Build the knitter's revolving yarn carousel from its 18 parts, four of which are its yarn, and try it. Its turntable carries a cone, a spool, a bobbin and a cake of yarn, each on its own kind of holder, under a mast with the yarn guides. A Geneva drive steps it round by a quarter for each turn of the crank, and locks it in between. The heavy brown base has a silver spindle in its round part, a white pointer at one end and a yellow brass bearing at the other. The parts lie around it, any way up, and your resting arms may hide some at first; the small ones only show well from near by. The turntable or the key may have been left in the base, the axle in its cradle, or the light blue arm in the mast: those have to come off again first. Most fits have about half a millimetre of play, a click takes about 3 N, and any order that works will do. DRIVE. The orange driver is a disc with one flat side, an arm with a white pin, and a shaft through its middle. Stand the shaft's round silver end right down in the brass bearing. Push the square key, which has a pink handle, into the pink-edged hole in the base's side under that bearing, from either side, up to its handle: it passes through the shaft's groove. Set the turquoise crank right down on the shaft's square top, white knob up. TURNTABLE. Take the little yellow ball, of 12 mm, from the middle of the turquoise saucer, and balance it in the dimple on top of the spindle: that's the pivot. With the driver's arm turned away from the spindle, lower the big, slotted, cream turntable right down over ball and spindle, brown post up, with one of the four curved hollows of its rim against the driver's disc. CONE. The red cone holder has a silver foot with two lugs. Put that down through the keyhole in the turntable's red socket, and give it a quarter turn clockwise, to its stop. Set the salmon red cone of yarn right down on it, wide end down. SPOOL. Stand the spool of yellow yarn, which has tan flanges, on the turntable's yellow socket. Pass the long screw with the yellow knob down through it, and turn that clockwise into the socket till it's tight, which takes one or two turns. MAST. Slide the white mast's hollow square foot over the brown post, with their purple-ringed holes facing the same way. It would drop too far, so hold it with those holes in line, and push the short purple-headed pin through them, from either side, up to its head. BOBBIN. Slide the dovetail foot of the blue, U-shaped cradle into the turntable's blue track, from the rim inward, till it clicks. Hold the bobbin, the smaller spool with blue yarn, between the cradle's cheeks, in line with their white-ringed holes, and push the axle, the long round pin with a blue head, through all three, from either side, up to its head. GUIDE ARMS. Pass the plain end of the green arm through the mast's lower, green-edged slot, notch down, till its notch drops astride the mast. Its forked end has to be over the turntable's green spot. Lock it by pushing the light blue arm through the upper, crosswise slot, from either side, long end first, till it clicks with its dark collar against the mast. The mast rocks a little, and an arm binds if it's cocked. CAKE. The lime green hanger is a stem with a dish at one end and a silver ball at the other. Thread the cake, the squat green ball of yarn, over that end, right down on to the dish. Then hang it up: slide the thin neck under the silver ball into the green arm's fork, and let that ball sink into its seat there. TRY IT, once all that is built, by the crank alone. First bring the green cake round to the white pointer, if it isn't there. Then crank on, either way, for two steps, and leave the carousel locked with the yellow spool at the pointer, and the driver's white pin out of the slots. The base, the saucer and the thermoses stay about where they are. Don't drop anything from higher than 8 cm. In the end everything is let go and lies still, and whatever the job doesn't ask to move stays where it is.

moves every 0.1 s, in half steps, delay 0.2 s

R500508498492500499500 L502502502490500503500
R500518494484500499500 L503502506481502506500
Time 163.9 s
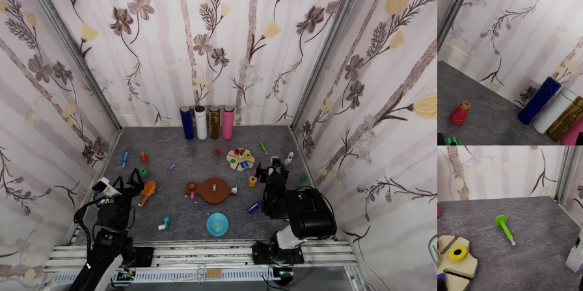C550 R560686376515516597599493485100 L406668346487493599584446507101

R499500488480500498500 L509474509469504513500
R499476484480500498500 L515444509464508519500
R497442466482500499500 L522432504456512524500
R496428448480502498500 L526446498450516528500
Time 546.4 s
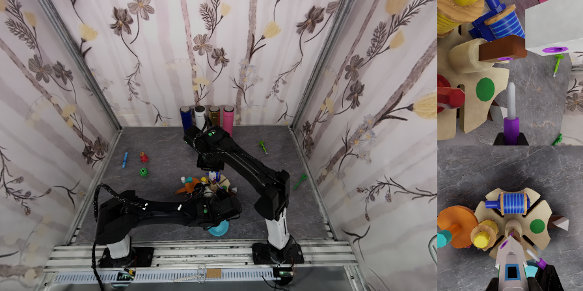C550 R491662355505597523600497491022 L506686337522559578552426542010

R504496496
R504494496
R502496496
R502496496
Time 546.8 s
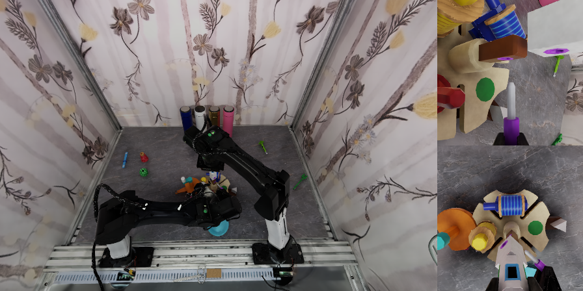C550 R491662355507597524599495490022 L506686337522559578552426542010

R502494496
R502494498
R502494498
R500496498
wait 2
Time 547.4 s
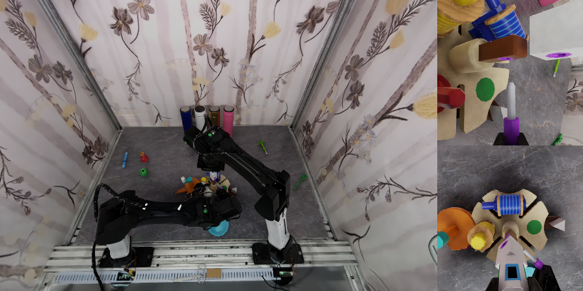C550 R491662355507597524599495490022 L506686337522559578552426542010

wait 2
R500502500500498498490
R500502500500496496490
R500508500
R500514500
R500520502
R500518504
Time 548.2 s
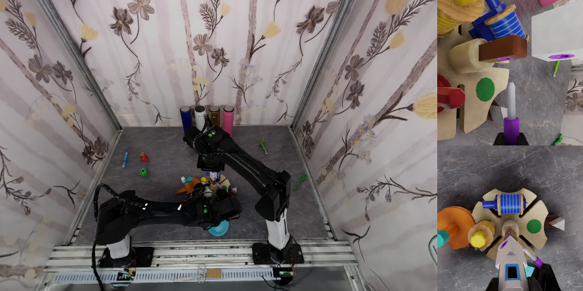C550 R491662354507597524599495491022 L506686337522559578552426542010

R495506508
R495498508
R495498508
R495498508
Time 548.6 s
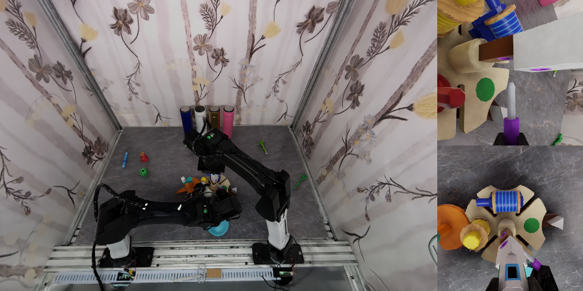C550 R492665354509597523599493491022 L506686337522559578552426542010

R498498506
R498498506
R498498506
R498498504
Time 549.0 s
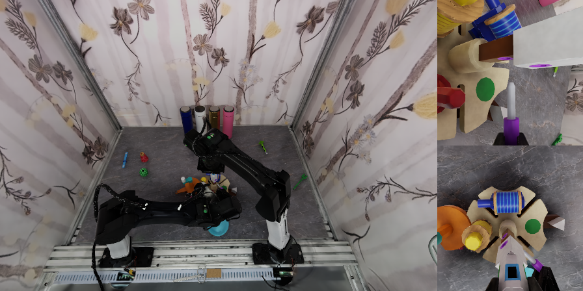C550 R492665354509597524599493491022 L506686337522559578552426542010

hold
hold
hold
hold
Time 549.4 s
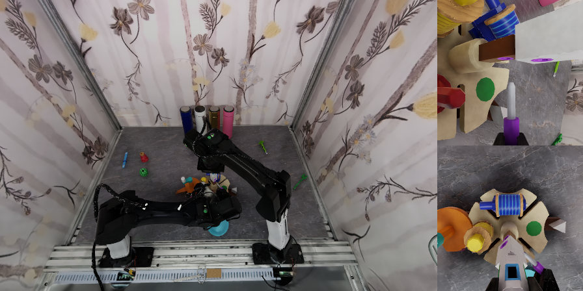C550 R491664355508597525599494492022 L506686337522559578552426542010

R500502500
R500504502
R500504502
R500506500
R500506500
R500508500
R500506500
R500506500
